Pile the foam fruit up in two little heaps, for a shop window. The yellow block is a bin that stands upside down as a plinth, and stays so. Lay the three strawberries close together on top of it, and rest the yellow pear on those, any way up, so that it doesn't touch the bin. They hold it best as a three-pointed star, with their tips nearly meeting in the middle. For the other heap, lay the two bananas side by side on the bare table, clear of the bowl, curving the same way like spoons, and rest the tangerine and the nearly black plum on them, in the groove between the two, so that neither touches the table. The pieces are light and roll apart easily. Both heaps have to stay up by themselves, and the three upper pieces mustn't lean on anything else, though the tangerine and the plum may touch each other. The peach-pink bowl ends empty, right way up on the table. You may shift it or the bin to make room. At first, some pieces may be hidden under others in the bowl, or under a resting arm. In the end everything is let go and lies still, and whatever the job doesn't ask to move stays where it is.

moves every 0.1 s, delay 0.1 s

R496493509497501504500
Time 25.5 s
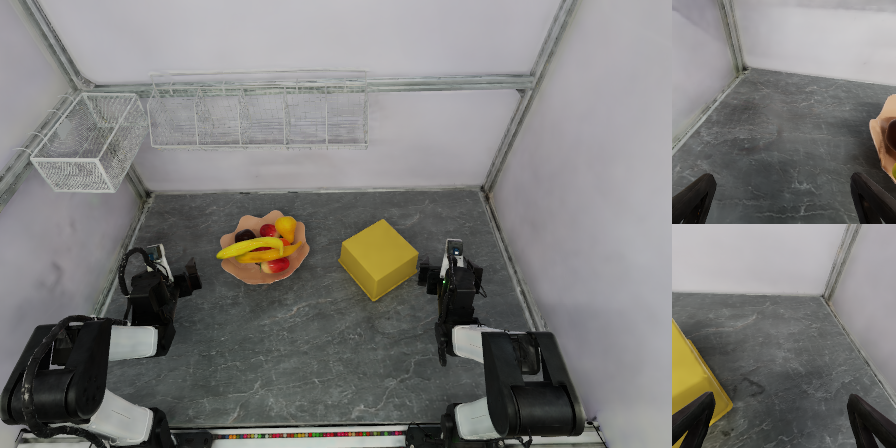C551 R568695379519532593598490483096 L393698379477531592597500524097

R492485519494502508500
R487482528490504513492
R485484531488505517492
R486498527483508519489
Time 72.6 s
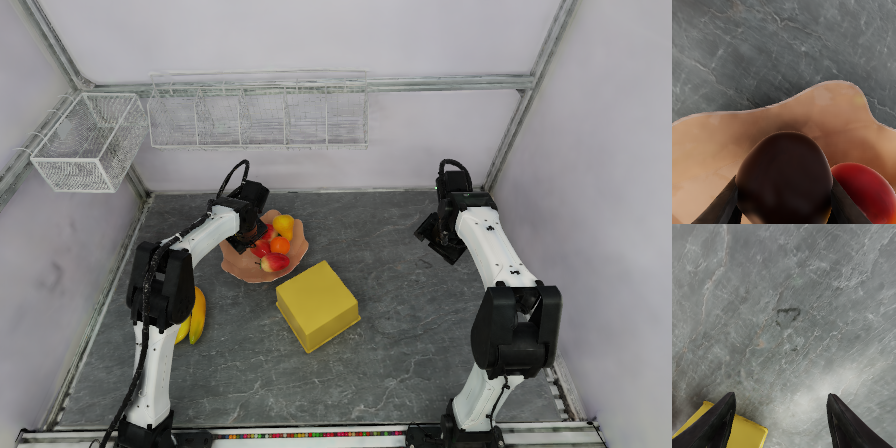C551 R559686382499595531574521437066 L433712408478590538570487570053

L501459498
L502463500
L502472502504500499500
L502481501503500499500
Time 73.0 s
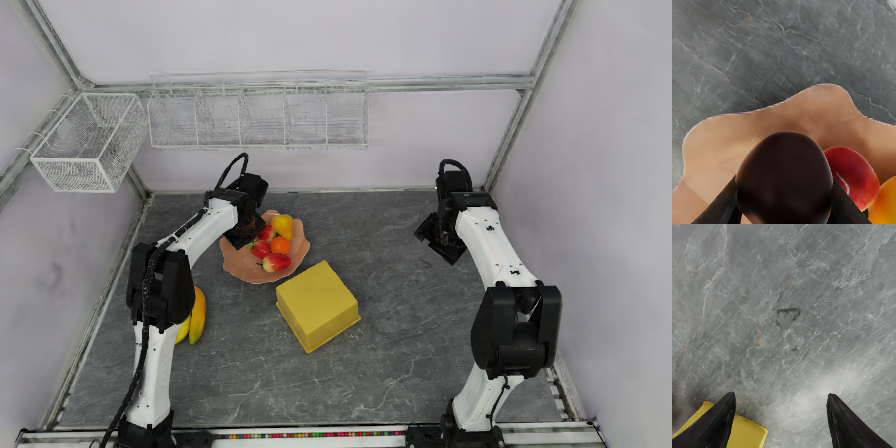C551 R559686382499595531574521437066 L433707407478591536570489571053

L502482503504500499500
L503482505505499499500
L504481506506499498500
L504481507506500498500
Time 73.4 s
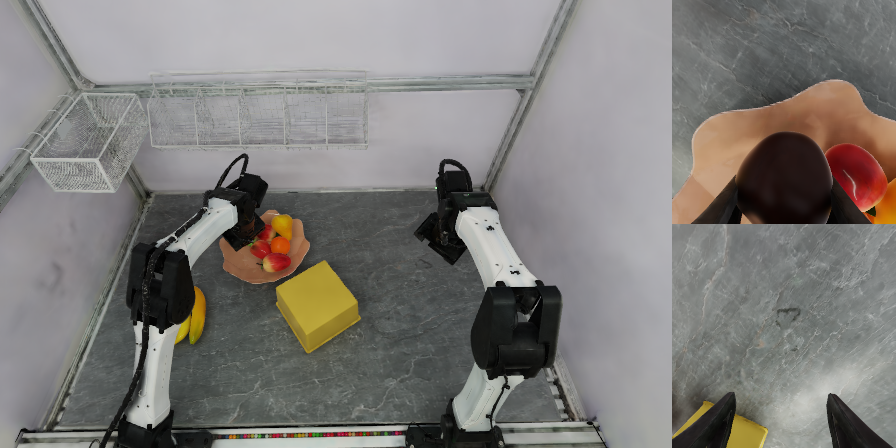C551 R559686382499595531574521437066 L432707406477591534570491571053

L503482506506500498500
L503484506505500499500
L503487505505500499500
L503492504503500499500
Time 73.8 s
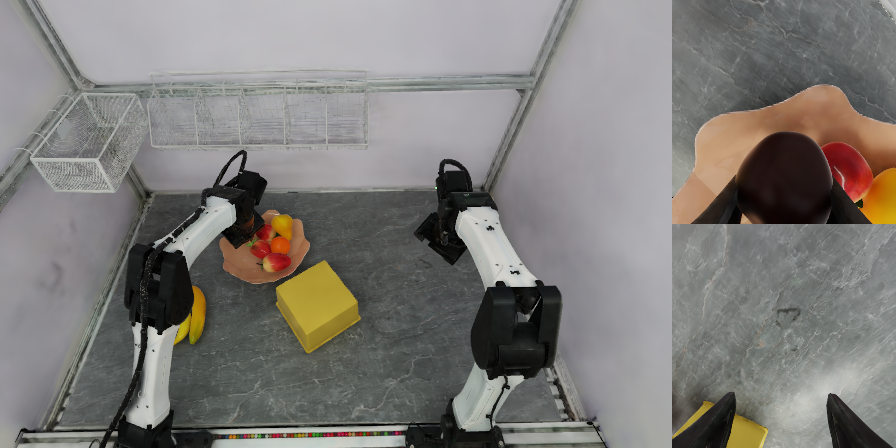C551 R559686382499595531574521437066 L433703407478590538570487571053

hold
L500503500
L500503500
L500503500
L500503500
L500503500
L500503500
L500503500
L500503500
L500503500
L500503500
L500503500
L500503500
L500503500
L492495491498507501500
L485486483496515501500
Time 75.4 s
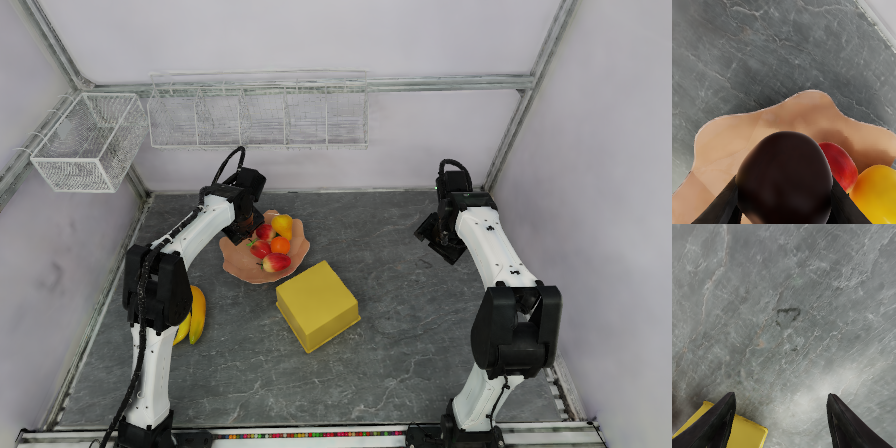C551 R559686382499595531574521437066 L433702408479590539570486570053

L477483472494523501500
L472475469496527500500
L471476468498530499500
L475482469500533499500
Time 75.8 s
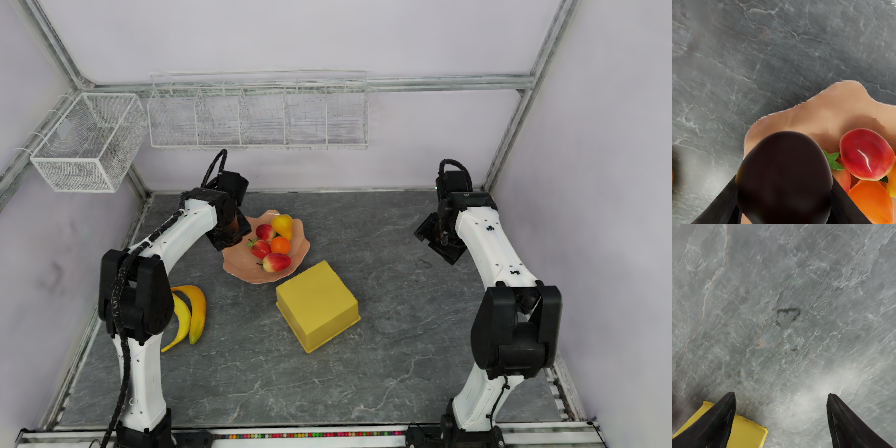C551 R559686382499595531574521437066 L423698398484592536582492557053

L479491469501535500500
L480496470502535500500
L481499472504535501500
L481498474506535501500
